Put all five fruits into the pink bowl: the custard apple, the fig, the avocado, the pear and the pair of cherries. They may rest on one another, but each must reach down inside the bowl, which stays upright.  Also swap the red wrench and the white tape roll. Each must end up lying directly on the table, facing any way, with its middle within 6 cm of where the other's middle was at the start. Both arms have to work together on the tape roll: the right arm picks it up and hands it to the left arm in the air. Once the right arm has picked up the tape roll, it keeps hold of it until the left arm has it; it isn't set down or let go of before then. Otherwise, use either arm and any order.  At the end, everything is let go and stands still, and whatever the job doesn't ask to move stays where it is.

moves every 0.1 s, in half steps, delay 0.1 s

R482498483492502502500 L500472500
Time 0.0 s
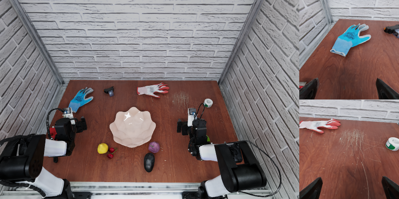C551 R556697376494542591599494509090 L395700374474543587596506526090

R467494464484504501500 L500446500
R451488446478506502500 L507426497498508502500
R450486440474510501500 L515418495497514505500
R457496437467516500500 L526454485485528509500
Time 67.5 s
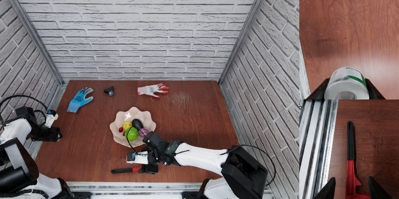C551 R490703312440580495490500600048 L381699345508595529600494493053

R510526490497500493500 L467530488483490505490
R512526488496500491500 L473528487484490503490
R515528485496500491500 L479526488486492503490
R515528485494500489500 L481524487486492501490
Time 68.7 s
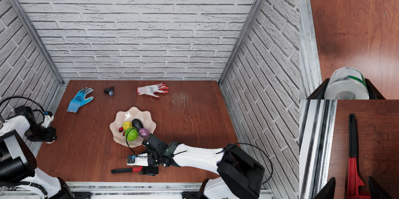C551 R491706311444582494490500599048 L372703344498598520600502499053

L502516489491494496490
L502510491493496497490
L503504493
L503500495
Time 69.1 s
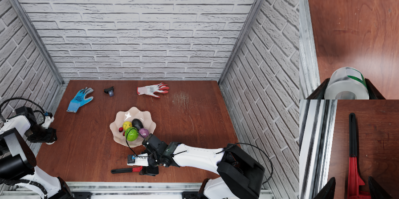C551 R492706310444583494490501599048 L372705343499598517600501502053

L502500498
hold
hold
hold
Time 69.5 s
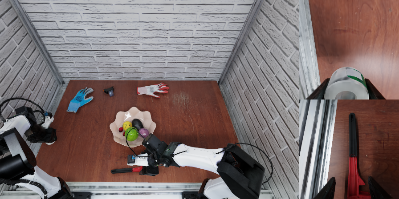C551 R492706310444583494490501599048 L372705343499599517600501502053

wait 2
R488516502498502502500 L500522500
R477532506498504502500 L502546500
R468544504 L504558497
R460544504 L505564495
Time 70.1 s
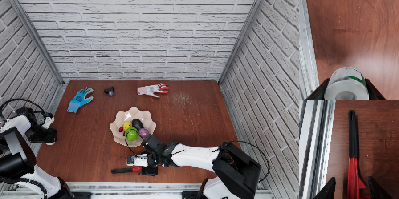C551 R491710310445583493491502600048 L372708343499599516600500502053

R460530506503502507500 L502550500
R461520509505504507500 L498538502
R473508509505504507500 L499524504
R481500508503502506500 L500516500
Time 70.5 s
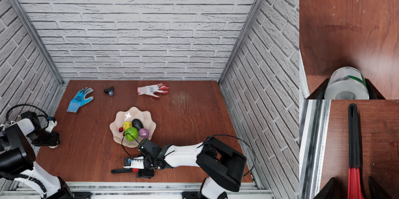C551 R487716310445583493491502600048 L373715343500599515600500502053

R489498506 L502512498
R491498504 L505512495
R491498504 L505512493500502500520
R491498506 L507512493500502498520
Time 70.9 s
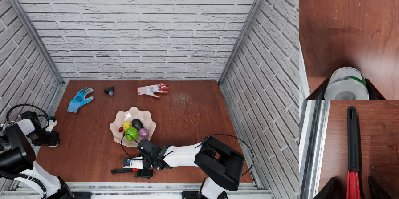C551 R486717310444583493491502600048 L372715343499599516600501502054

R493498503 L505510493500502498517
R494498503 L504504497
R496498503
R496498501
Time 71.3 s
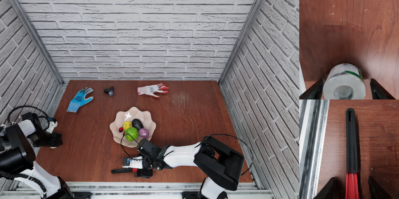C551 R485717311444582494491501600048 L373716343499599516600500502072

R496498501502500502460
R498498500502500502460
R500498500500500500472
R503500495498500498478
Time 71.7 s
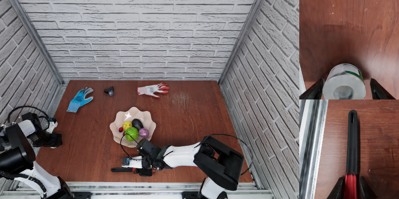C551 R484716311443582495492500600023 L373716342499599516600500502072

R504500497498500498478
R503500495498500498478
R504500497 L502472500
R502500498 L502444500
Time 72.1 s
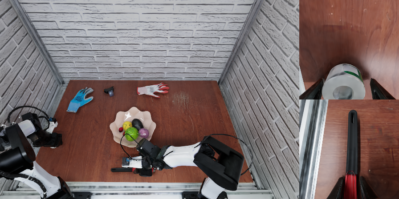C551 R484716311443582495492500600023 L373716343500599516600500502072

R504500497 L502416500
R502500498 L504390501
L508390498
R502484498 L516402489
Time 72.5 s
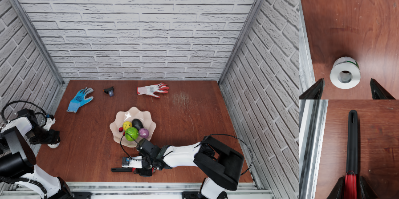C551 R485716311443582495492500600023 L373707343499598517600501502072

R502466498 L523416483
R502448498 L519442484
R496434501 L515460491
R483424509506500511490 L511474496
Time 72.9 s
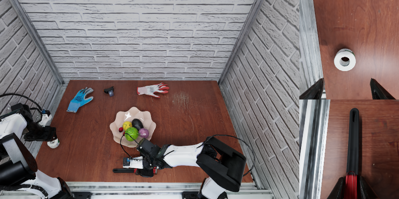C551 R488715309448585492492505600022 L374697341500599517600500501072

R472422515509498515490 L506478501
R469432518512498518490 L505478505
R469438518512498518490 L503476507
R470440516512498518490 L502478508505498503500
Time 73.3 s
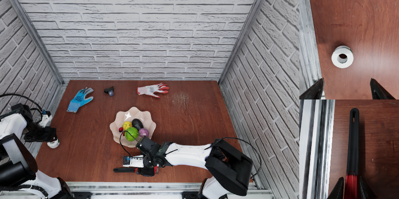C551 R489711309450586491493507600022 L375696340501599515600499501072

R469438518512498518490 L499484506
R465432521512498520490 L498492502
R463432521514498522490
R465432519514498522490
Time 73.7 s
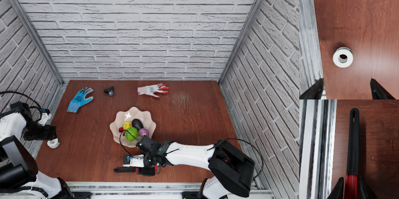C551 R489708308451587490493507599022 L375694341499599517600500502072

R467440519512498520490
R465446519512498520490
R465450521514498520490
R465452521514498522490
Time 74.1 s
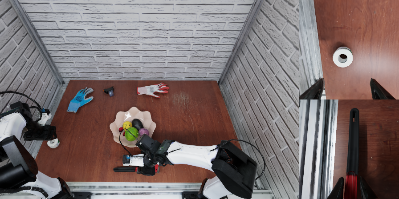C551 R489706308451587490493507599022 L375694341500599517600500502072

R465452521514498522490
R463452521514498522490
R465454521512498520490
R469464518511498516490
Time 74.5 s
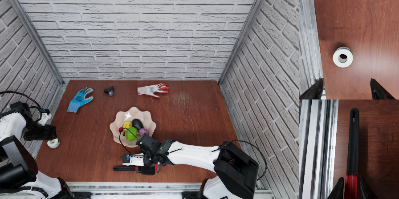C551 R488704309449585491493506600022 L375694341500599517600500502072

R480480512508498511490
R491494504505498505490
hold
hold
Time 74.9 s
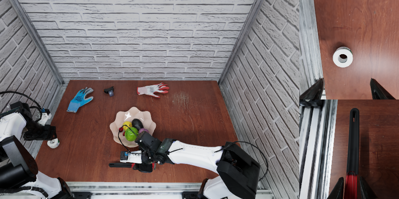C551 R485700311444582495492501600022 L375694341500599517600500502072

hold
R504504499
R504504499
R504504499
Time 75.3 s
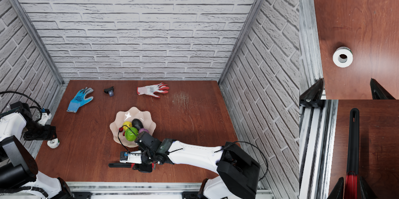C551 R485700311444582495492501600022 L375694341499599517600500502072

R504504499
R504504499
R504504499
R504504499
R502502500
R504504499
R504504499
R504504499
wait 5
R512488510498504500490
R523478522498508500490
R539470535498510500490
R554468547498514498490
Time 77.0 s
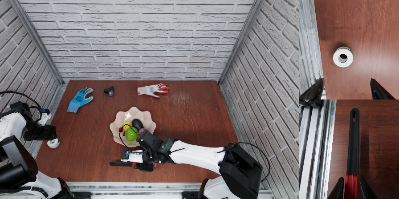C551 R486699313443582497494500600022 L375694341499599517600500502072

R558470548496512499490
R559468544494510499490
R555466540494510499490
R553460541494508501490
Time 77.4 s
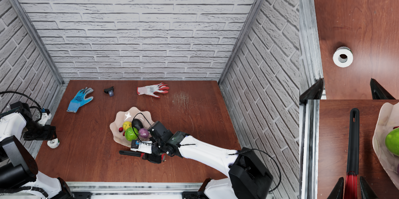C551 R497695323444583504505499600022 L375694341499599517600500502072

R549454542494508503490
R549454544494508503490
R549456544494508503490
R549458542494508503490
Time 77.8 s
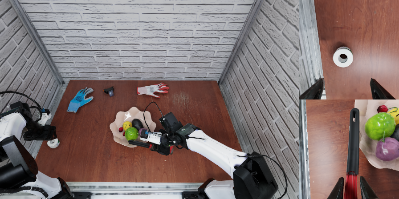C551 R506690332445583509514498599022 L375694341499599517600500502072

R548458540493506503490
R548458540493506505490
R548460540493506505490
R548466540491506504490
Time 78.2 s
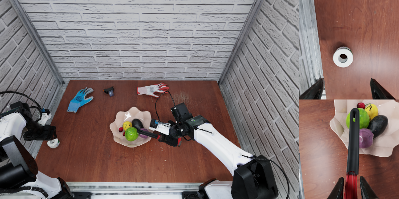C551 R516684341446582516523497597022 L375694341499599517600500502072

R548480540489508504490
R548492540487510505490
R549506542489510504490
R549512542489508504490
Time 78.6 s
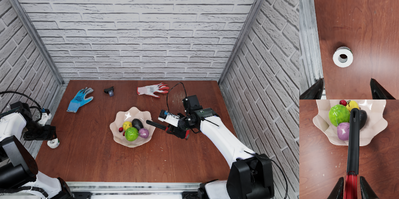C551 R526681350447583521531496595022 L375694341499599517600500502072

R547512546491508506490
R546510550491508508490
R547510552494508509490
R545510553494508509490
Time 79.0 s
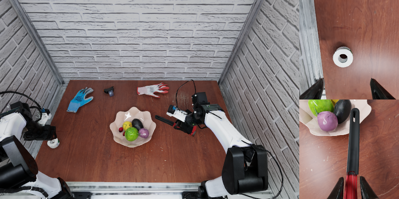C551 R537685358450584523539498592022 L375694341499599517600500502072

R545512554496510509490
R545510556496510509490
R546510560498510511490
R547510562498510511490
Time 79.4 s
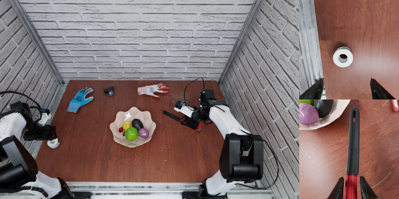C551 R546688367452584526547499588022 L375694341499599517600500502072

R546510560498512511490
R546512560496512511490
R546512560496512511490
R548514560498512511490
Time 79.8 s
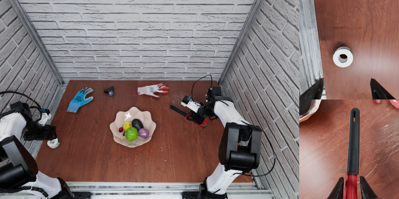C551 R556691376455584530554498584022 L375694341499599517600500502072

R550516560498512511490
R550516558496512511490
R550516560496512511490
R548516560498512511490
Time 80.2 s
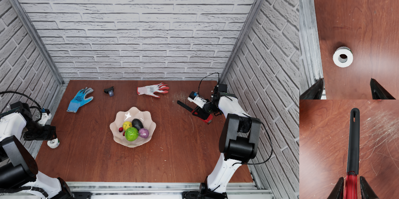C551 R566693386458584534561498579022 L375694341499599517600500502072

R550518558496514511490
R550518558496516511490
R552520557496516511490
R554522557494518511490
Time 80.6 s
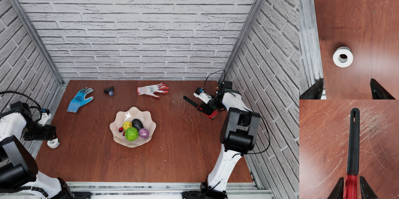C551 R576696396460583539566497575022 L375694341499599517600500502072

R554522557494518511490
R555524555494518511490
R555526551492518512490
R554528549490520512490
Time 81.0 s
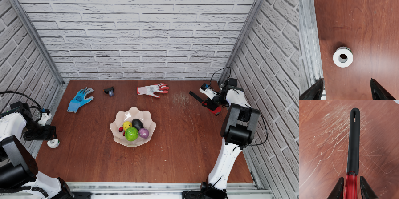C551 R586698406463582544572495570022 L375694341499599517600500502072

R551538545490520512490
R551546541488520512490
R535564524488516510490
R523578512488512510490
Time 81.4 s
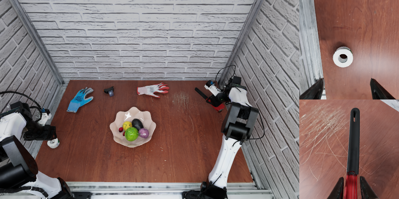C551 R595702415466581547577496563022 L375694341499599517600500502072

R507578497490508510490
R502572498491506508490
R501564494493504507490
R499558496493504507490
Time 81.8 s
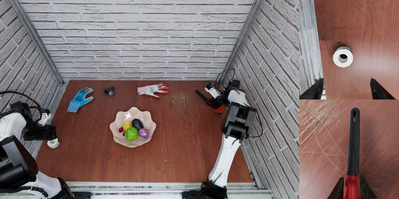C551 R597710416466582546579498562022 L375694341499599517600500502072

R499548494493504507490
R499538494493504507490
R498532492491504508490
R498530492491504508490
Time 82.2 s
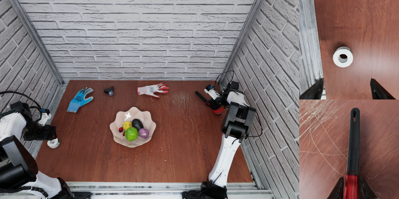C551 R597713417467582547579497561022 L375694341499599517600500502072

R498532490491504508523
R498530490491504508523
R498528490491502508520
R495530485489502508500
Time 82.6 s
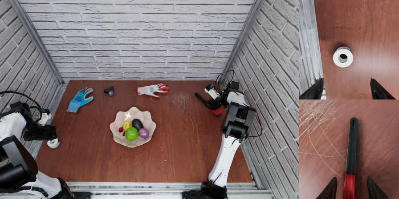C551 R597713418467581548579496561043 L375694341499599517600500502072

R495530485489502508500
R495522485491500506500
R496512489493500503500
R497504493
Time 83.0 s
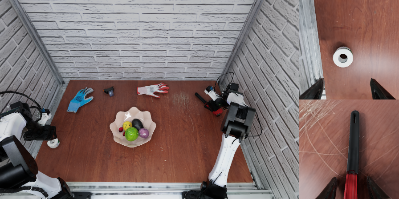C551 R597716416465582546580501560044 L375694341499599517600500502072

R497472496
R498446498
R499406494
R500378488
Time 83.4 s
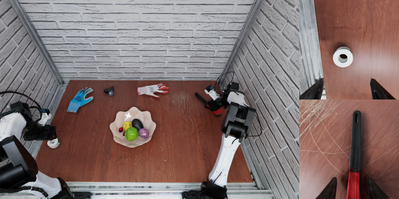C551 R597714416464582544580503560044 L375694341499599517600500502072

R498374480
R500370478
R501396482506498497500
R500428488506498497500
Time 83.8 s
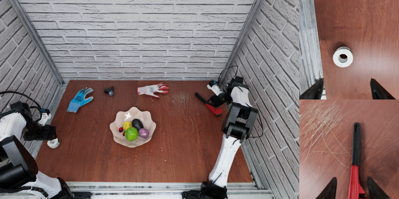C551 R597702414464583543580505559044 L375694341499599517600500502072

R498454492506498497500
R497464494506498497500
R497464496507498495500
R498464498507498495500
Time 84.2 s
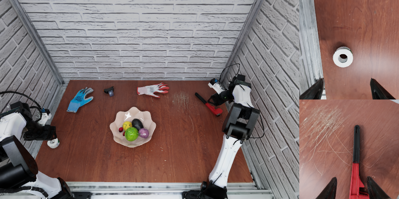C551 R597699413463583542581506559044 L375694341499599517600500502072

R498466498507498495500
R500476500506498497500
R500492498
R500508498
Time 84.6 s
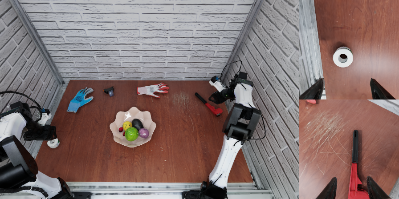C551 R597693413464582545580502560044 L375694341499599517600500502072

R500512498
R500508500
R500504502
R500504502
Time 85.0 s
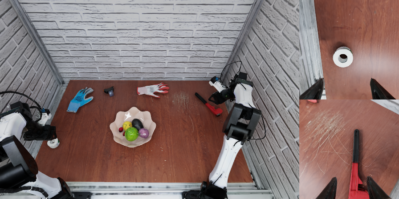C551 R597694413464582545580502560044 L375694341499599517600500502072

R500504502
R500504502
R500504502
R500504502
R500504502
R500504502
R500504502
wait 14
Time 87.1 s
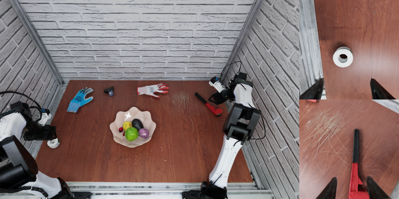C551 R597694413464582545580502560044 L375694341499599517600500502072

done
